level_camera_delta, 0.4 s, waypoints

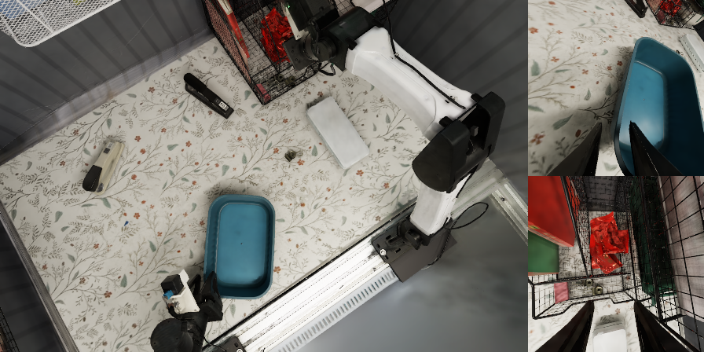R 93 627 412, -9 85 53, 87 -19 45, 49. L -140 710 -137, 7 68 73, 93 -31 21, 35. Camera 774, 0 99 16, 100 0 0

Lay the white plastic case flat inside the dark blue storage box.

R567508371480494496528 L502469482493512500501
